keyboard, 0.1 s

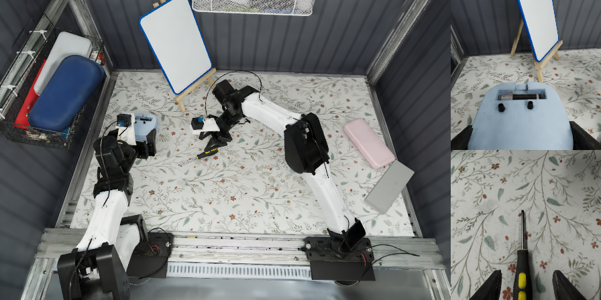R -64 811 504, -64 71 -28, -38 2 92, 48. L -264 713 487, 11 28 95, 99 1 -12, 88. Camera 885, 1 86 51, 100 -1 0

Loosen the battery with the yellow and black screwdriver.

R> x2 L> x41
